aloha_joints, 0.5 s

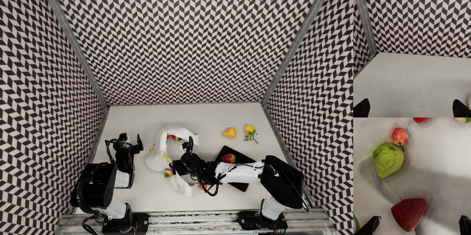R joints 60 98 50 6 10 44, 247 63 84, 52 53 -67, 31 -85 -43, 87. L joints -2 90 13 72 -9 -1, 373 321 142, 99 12 -10, 12 -99 1, 92. Camera -108 65 889, 63 0 -77, -2 -100 -2
[-0.031, 1.564, 0.226, 1.251, -0.157, -0.015, 1.00, 1.041, 1.710, 0.873, 0.101, 0.168, 0.767, 0.95]

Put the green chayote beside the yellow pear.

[-0.031, 1.564, 0.226, 1.251, -0.157, -0.015, 1.00, 1.074, 1.924, 1.071, 0.247, 0.311, 0.972, 0.96]
